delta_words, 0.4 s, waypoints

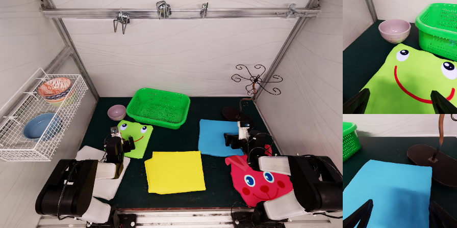R 344 716 453, -13 49 86, 99 7 11, 94. L -273 724 427, -19 46 87, 98 -1 22, 94. Camera 793, 0 77 64, 100 0 0

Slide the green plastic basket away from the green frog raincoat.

R left 35 up 9 away 20 tipnear 2 cw 2 tipleft 1 close 10
